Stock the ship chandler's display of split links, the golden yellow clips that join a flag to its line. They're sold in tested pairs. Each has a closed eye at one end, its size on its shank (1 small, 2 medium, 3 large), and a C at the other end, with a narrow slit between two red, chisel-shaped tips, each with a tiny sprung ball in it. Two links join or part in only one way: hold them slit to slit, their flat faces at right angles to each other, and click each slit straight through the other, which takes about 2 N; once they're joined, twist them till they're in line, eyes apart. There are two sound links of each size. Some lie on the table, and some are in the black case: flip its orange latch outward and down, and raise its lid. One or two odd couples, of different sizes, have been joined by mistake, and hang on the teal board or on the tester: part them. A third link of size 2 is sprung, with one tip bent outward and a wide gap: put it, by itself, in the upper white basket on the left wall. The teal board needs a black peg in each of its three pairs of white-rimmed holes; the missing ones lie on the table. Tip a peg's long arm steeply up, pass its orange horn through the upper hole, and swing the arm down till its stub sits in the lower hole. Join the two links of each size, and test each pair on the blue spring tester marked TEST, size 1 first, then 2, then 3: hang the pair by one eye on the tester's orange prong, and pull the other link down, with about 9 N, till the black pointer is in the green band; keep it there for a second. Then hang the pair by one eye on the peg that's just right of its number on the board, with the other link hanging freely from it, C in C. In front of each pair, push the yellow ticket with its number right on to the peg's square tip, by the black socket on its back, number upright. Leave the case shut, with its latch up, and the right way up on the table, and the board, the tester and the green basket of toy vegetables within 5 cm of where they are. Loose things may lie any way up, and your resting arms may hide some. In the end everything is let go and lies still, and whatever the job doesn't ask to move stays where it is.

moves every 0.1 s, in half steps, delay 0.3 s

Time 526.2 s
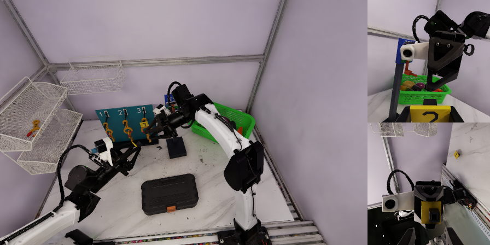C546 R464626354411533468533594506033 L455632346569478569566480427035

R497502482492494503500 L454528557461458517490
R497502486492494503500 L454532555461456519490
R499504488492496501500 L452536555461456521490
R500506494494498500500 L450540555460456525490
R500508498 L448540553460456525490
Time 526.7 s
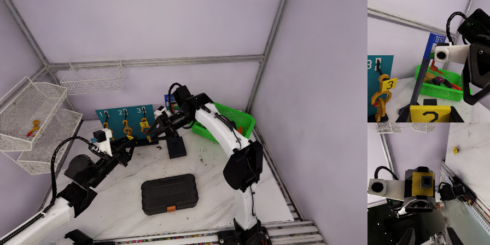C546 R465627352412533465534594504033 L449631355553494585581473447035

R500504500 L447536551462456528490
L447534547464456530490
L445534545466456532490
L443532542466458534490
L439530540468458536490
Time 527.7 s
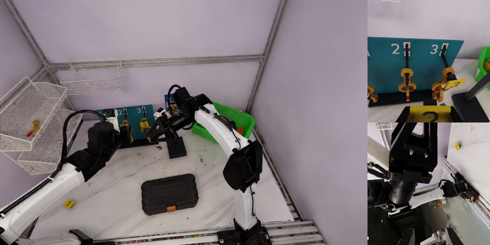C546 R465627351413531462533594502033 L435639376504537593599488500035

L465514518491488513490
L471510520495490510490
L475508520495492510490
L477502517497494508490
L479498515500494506490
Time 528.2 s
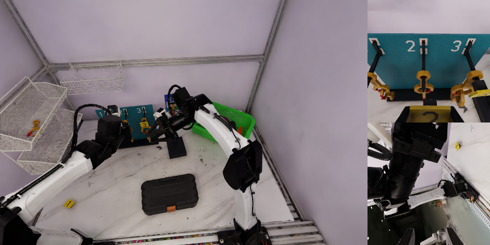C546 R465627351413532462533594501033 L430644381491545589599499511035

L481496515502494504490
L485498517502496504490
L485500517502496504490
L485498513502496504490
L487496509
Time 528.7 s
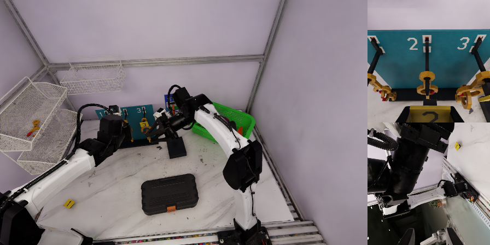C546 R465627351413532462533594501033 L429646383489547587599501512035

L488494507
L486496507
L486496505
L486498505
L490496503
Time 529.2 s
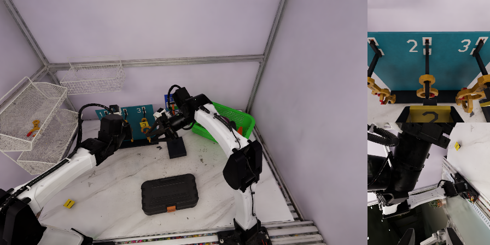C546 R465627351413532462533594501033 L429647384488546588599501513035

L494496504
L496494502
L496494500
L494498500
L496500498
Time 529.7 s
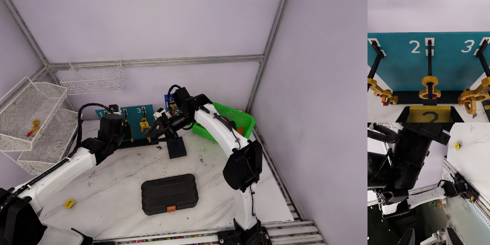C546 R465627351413532462533594501033 L428647385487546588599502513035

hold
hold
hold
hold
L502504498
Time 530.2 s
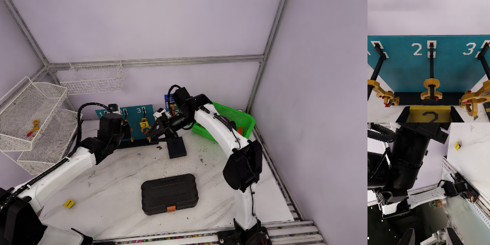C546 R465627351413532462534594501033 L427646385486546588599503514034

L502504498
L504516500496502500490
L504524502492502501490
L504528504492502501490
L506532504492502501490
L506528504492502501490
L506526504494502502490
L506528504494502502490
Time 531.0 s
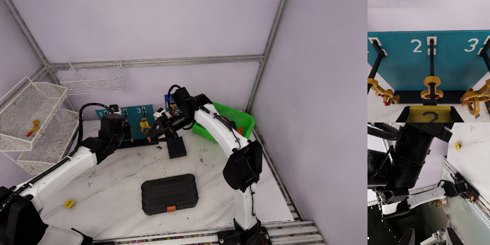C546 R465627351413531462533594501033 L427648386486548587599504514034

L504522504
L504520502
L504520502508502503490
L502518502520502505490
L502518500532500506490
L500518496536502508490
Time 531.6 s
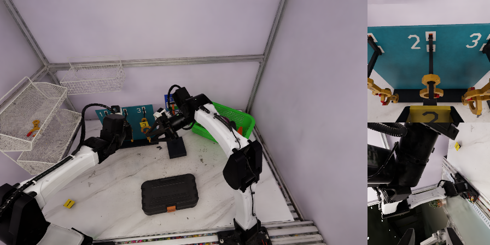C546 R465627351413531462533594501033 L427650386485549586599505514034

L502514496538502508490
L504512496540502509490
L506508498539502511490
L508504501541502511490
L508504501530504508490
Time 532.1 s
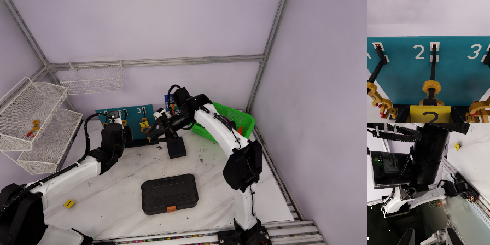C546 R465627351413531462533594501033 L426651388483528594599504516035

L508502499518504505490
L508502495510504503490
L508504495506504500490
L506506494
L508508495
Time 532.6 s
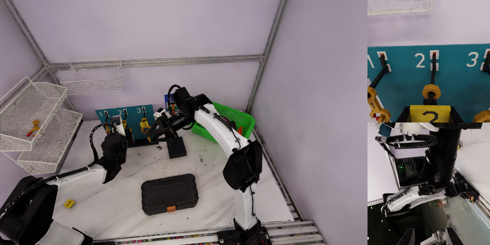C546 R465627351413532462533594501033 L426651389482510598598506517035

L508508495
L508504497
L508504499
L506504500
L504504500
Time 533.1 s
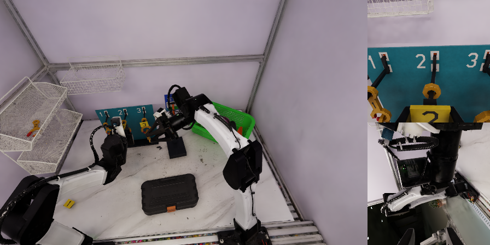C546 R465627351413532463534594501033 L426651388482508598598506518035

L502504500
hold
hold
hold
hold
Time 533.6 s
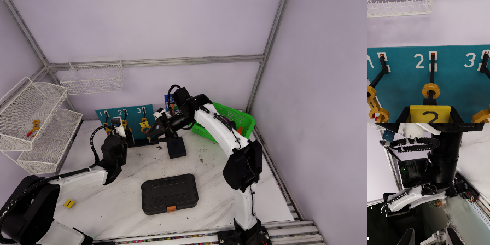C546 R465627351413532463534594501033 L426651388483507598598505517035

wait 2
L500502504502502500490
L497502510506506498490
L497502514512508499490
L497502516514510499490
L493502512510508499490
L493502508506504500490
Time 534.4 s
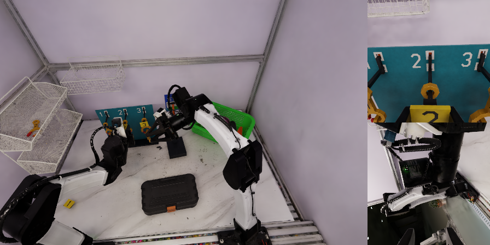C546 R465627351413532463534594501033 L427651389486506599599505514035

L494502506
L494502506
L492502505
L492502505
L500500500
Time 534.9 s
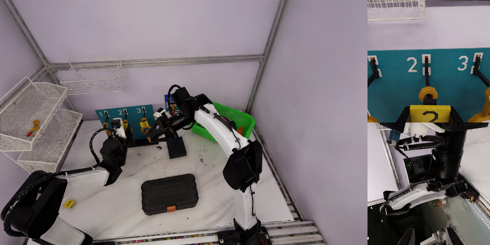C546 R465627351413532463534594501033 L428652390490501599599503510035

L500500500500500500490
hold
hold
hold
hold
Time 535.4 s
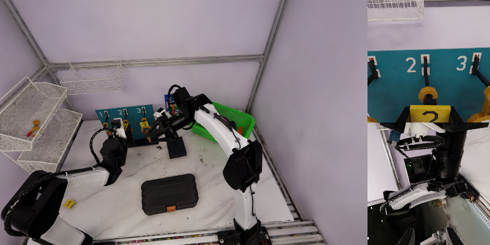C546 R465627351413532463534594501033 L428652390490500600599503510035

hold
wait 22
L500500500500500500520
L500500500500500500520
L500500500500500500518
hold
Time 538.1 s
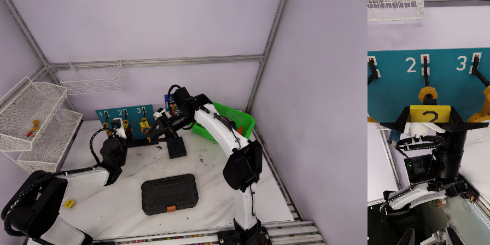C546 R465627351413532463534594501033 L428652390490500600599503510035

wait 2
L506500468
L512504441498500500500
L511500421498500498500
L495492418494494494500
L471502424489486491500
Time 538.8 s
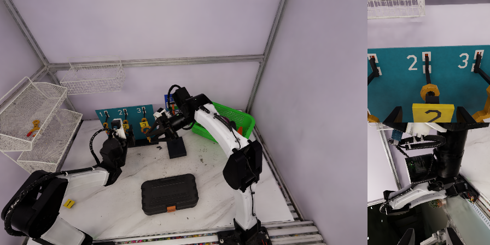C546 R465627351413532463534594501033 L427654388490502599599504510053

L460518437483482491500
L452540443474480492500
L446552442470478492500
L444556444468478492500
L440558440469476490500
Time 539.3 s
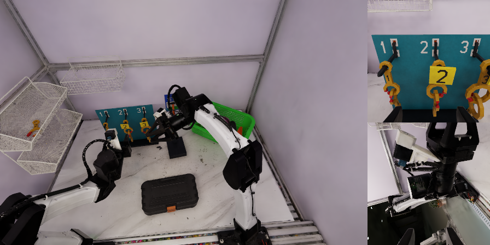C546 R465627351413532463534594501033 L425654374486507599599501514053

L438562438467474488500
L442560442469476490500
L438562440467474488500
L436564436465472488500
L442558440469474490500
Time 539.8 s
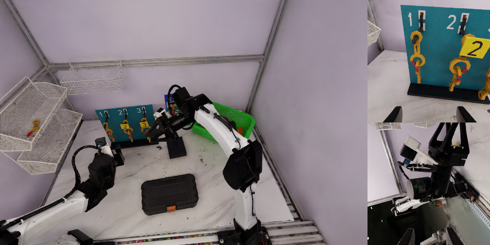C546 R465627351413532463534594501033 L416661364476523594597497526053

L442558436469472488500
L438558434469470486500
L446548440473472488500
L444546438473472488500
L444548434471470486500
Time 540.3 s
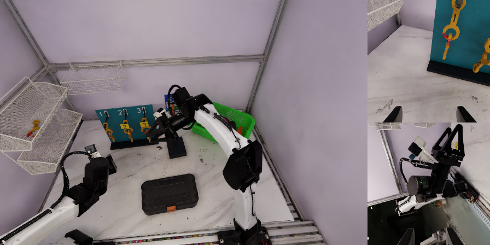C546 R465627351413532463534594501033 L407669355466540585592495539053

L452536445477474486500
L454536441477474484500
L454538439477472482500
L461528449481476485500
L459532445479474483500
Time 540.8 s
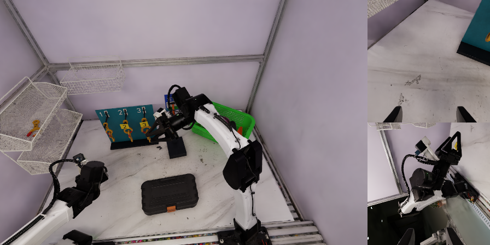C546 R465627351413532463534594501033 L396678344456555571583495556053

L458536441477474480500
L465526450481478485500
L465528446481476483500
L464534442479474481500
L467526450481476485500
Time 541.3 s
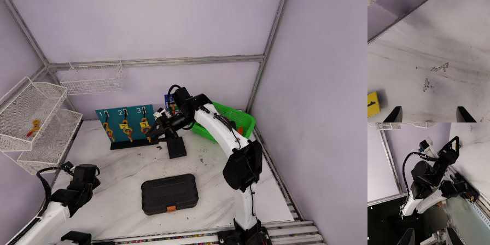C546 R465627351413532463534594501033 L387685335450567555571495571053

L471528450481478485500
L477528452481480485500
L471528452483478485500
L482520463485486487500
L490518467487490489500
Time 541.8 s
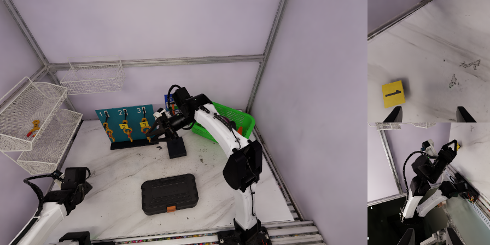C546 R465627351413532463534594501033 L380690327450576540558495581053

L492516469487490491500
L490516469487490491500
L490514471487492491500
L492512473488492493500
L494510476488494493500
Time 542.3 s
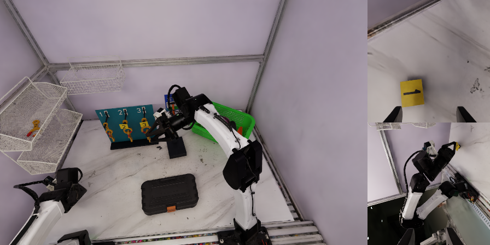C546 R465627351413532463534594501033 L375693322451582530548496588053

L496510476488494493500
L494510474488494493500
L497506478490496495500
L501504482490500497500
L505504486490502497500
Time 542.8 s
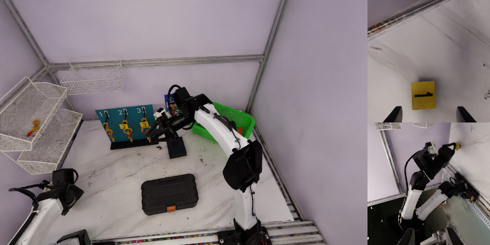C546 R465627351413532463534594501033 L373696319452584524542498591053

L505502486490502497500
L505502486492502497500
L505500486492502497500
L503498490
L500496494
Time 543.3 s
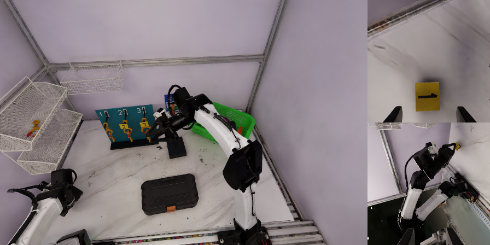C546 R465627351413532463534594501033 L372696318453585522541499591053

L498494498
L498496502
hold
hold
hold
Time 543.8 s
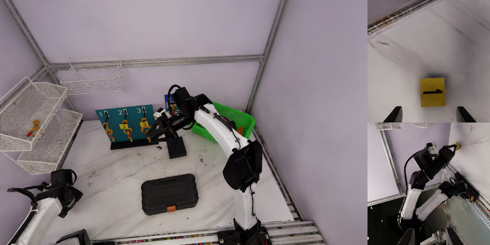C546 R465627351413532463534594501033 L373697317454587520541501591053

L502494504497496488500
L502492506490494473500
L503490508487492461500
L510496505483492453500
L520506493484498463500
L523508489490502475500
L523512485493504486500
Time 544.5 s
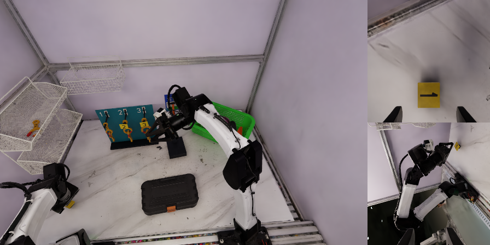C546 R465627351413532463534594501033 L371693319463592515537499593053

L517512487493502489500
L511510491494500494500
L509510493496500496500
L504508494
L502506496
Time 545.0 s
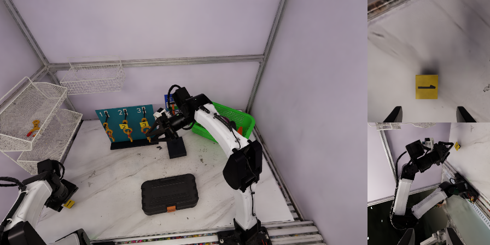C546 R465627351413532463534594501033 L373693319474596511536499593053

L502506496
L502506496
L502504496
L502504496
L502504496
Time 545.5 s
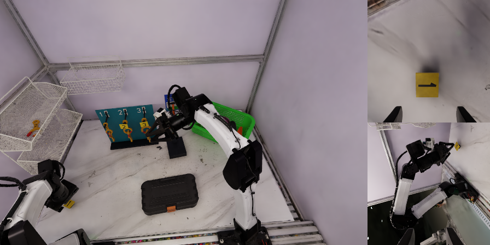C546 R465627351413532463534594501033 L373693318475596511536499593053

L502504496
L500504496
hold
hold
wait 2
L492516503
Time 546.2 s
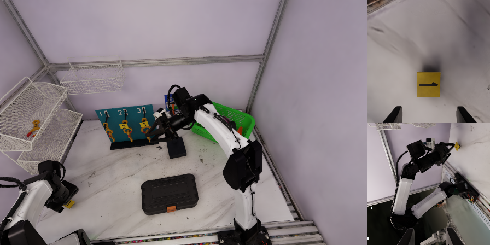C546 R465627351413532463534594501033 L373694318476597510536500593053

L486528507
L483532509
L483530515
L485522517504504502500
L487520517504504502500
L489516515
L491514513
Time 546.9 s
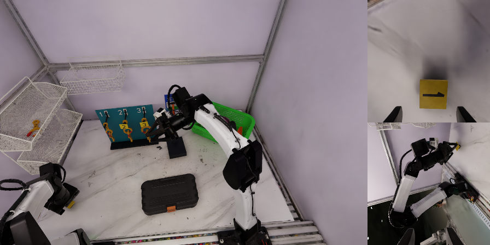C546 R465627351413532463534594501033 L372699317477597507535501594053

L493514512
L495516510
L495516510
L495512510
L495506510
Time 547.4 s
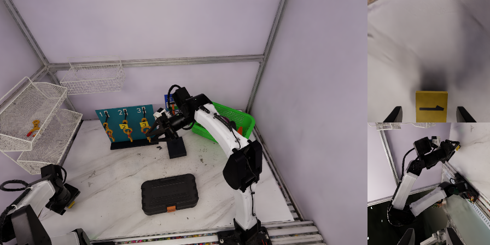C546 R465627351413532463534594501033 L371703318476597508536501593053

L495502508
L495500508
L498500506
L498500506
L498500506
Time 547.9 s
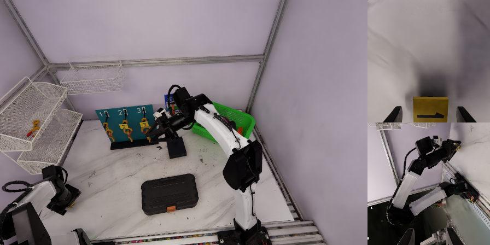C546 R465627351413532463534594501033 L371704319476597508536501593053

hold
hold
hold
hold
L500498500502500500460
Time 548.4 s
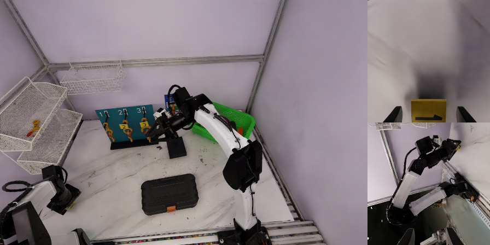C546 R465627351413532463534594501033 L370705319476597509537500593053

L500498500500500500460
L500498500500500500465
L500498500500500502469
L500498500500500502469
L500498500500500502469
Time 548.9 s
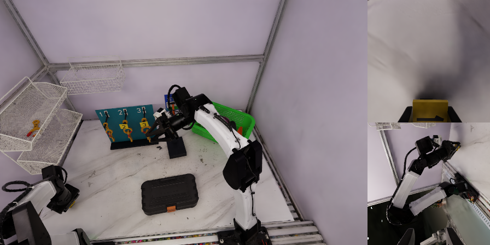C546 R465627351413532463534594501033 L370705319476597509537500593031

L507468509504500500490
L513438515508498501490
L534418538520492501490
L552412560532488500490
L564430562534482498490
L563444554534476494490
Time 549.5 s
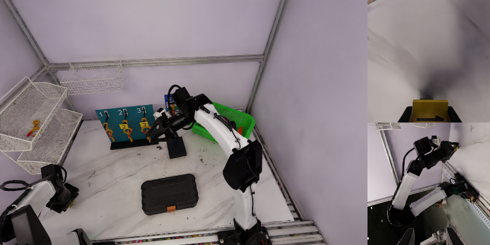C546 R465627351413532463534594501033 L371700320475596512537498593031

L549452549532474496490
L546438559538472498490
L545424573546470503490
L542404587554470506490
L534394592558468506490
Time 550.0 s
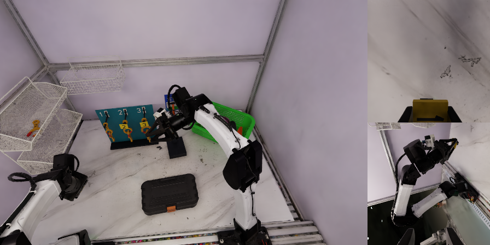C546 R465627351413532463534594501033 L384690332476592529533479592031

L524386592560466504490
L522384592562466502490
L522388590560468498490
L524390590560470496490
L526390590561472492490
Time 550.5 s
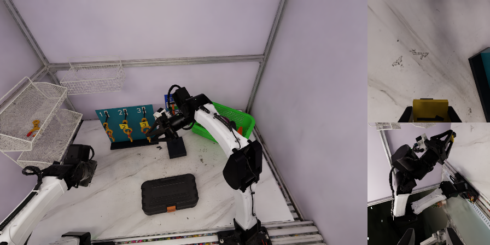C546 R465627351413532463534594501033 L394675346470581551523455586031

L528386590563474488490
L528384588563476484490
L528382586565478482490
L526392586559480482490
L524402586555484482490
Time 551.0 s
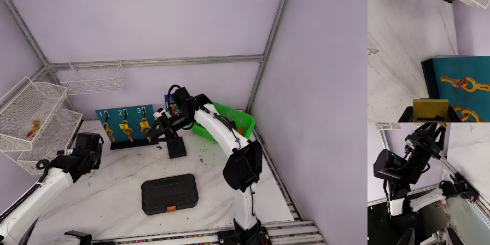C546 R465627351413532463534594501033 L401659361466564569511430571031

L511428575543486485490
L502450558533490488490
L497462546525492492490
L498466538520494495490
L494464532518494495490
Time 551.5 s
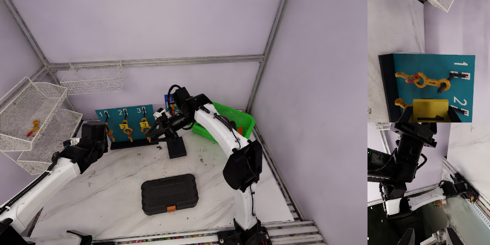C546 R465627351413532463534594501033 L406648375465549580499414552031

L494466530518494497490
L494470528516496497490
L494474528516496497490
L494476528514496497490
L496474524514496497490
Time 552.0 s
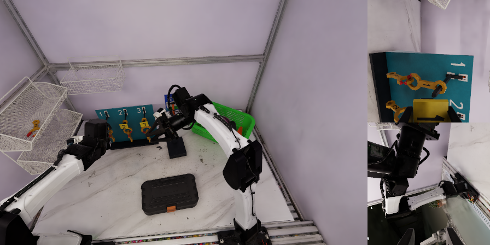C546 R465627351413532463534594501033 L406649379464547581497413549031

L497474520512498499490
L497470516514498497490
L497470514514498497490
L499470514512498499490
L499472512512498499490
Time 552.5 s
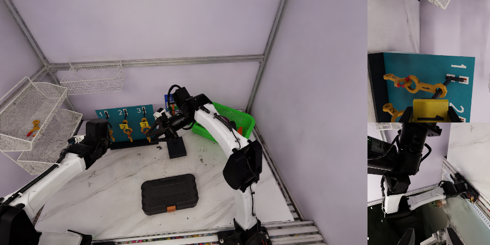C546 R465627351413532463534594501033 L406649381464546581497412548031

L497476512510498499490
L497478510508498499490
L498486506
L500492502
L498502500
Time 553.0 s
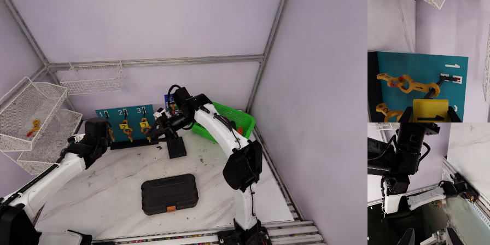C546 R465627351413532463534594501033 L406647382464543583495410544031

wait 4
L502504498498502500490
L504506498
L504518502494502500490
L506528504490502501490
L506530504490502501490
L506528504492502501490
L504522502492502499490
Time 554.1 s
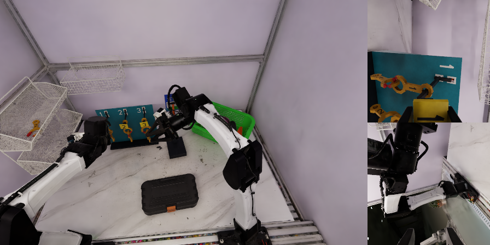C546 R465627351413532463534594501033 L406646383463542583495410543031

L504522502492502499490
L504524502492502501490
L504522500492502499490
L504522500492502499490
L504522498504502502490
